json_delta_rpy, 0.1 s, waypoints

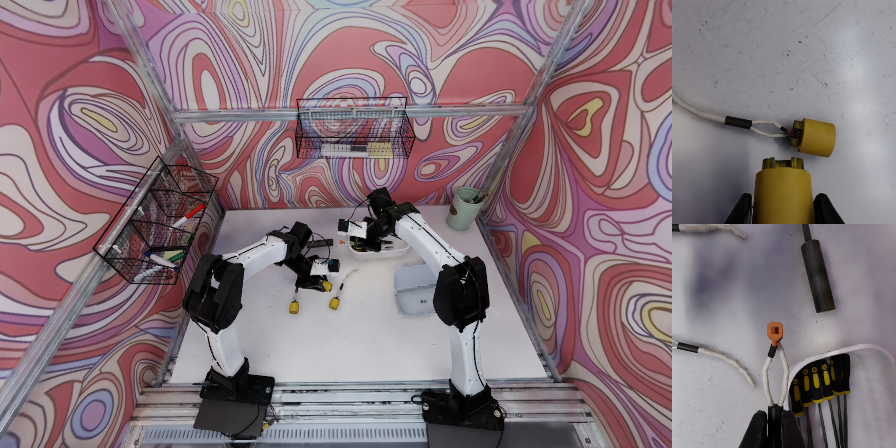R 424 -12 162, 19 50 -84, 98 -3 20, 8. L 304 96 86, -6 -56 -83, -100 7 3, 31. Camera -134 -10 897, 65 8 -75, 9 -100 -3

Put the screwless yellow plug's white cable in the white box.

{"right": {"position": {"x": 53.1, "y": -25.2, "z": -28.5}, "rotation": {"roll": -1.9, "pitch": -1.8, "yaw": 11.0}, "grip": 0.00}, "left": {"position": {"x": 56.2, "y": 12.9, "z": 2.9}, "rotation": {"roll": 8.8, "pitch": -8.4, "yaw": 24.1}, "grip": 0.00}}
